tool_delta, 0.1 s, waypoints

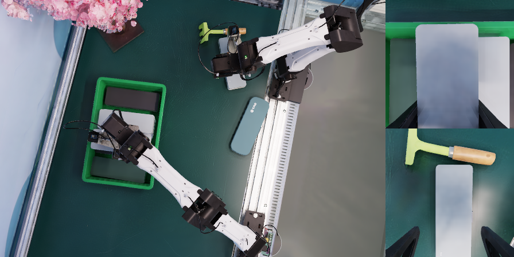R 139 1116 365, -8 91 40, 98 1 18, 85. L -242 1089 72, -41 91 5, 12 0 99, 68. Camera 1191, 0 99 11, 100 0 0

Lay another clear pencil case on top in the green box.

R501502501499501500501 L499500501500500501489
